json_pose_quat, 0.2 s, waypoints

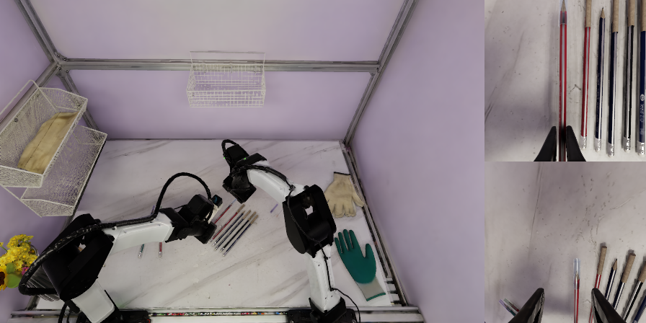R 400 -47 82, 21 21 -96, -61 -74 -29, 46. L 287 45 41, 37 -27 -89, -62 -79 -1, 6. Camera -117 -57 906, 63 -2 -78, -1 -100 1
{"right": {"position": [0.400, -0.047, 0.082], "rotation": [0.134, -0.930, 0.337, -0.062], "gripper": 0.046}, "left": {"position": [0.287, 0.045, 0.041], "rotation": [0.070, 0.918, -0.319, 0.226], "gripper": 0.006}}

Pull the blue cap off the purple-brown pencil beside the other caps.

{"right": {"position": [0.399, -0.048, 0.069], "rotation": [0.121, -0.932, 0.338, -0.054]}, "left": {"position": [0.292, 0.036, 0.045], "rotation": [0.085, 0.910, -0.332, 0.232], "gripper": 0.000}}
